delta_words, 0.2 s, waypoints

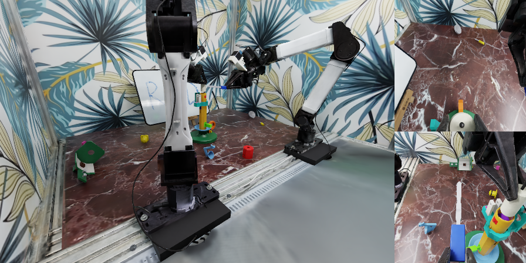R 129 94 767, -82 39 -43, -48 -5 87, 13. L 24 77 794, 63 49 61, 69 0 -72, 22. Camera 349, 0 36 93, 100 0 0

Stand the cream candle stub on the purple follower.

R close 13 L left 1 down 5 ccw 1 tipright 1 close 22
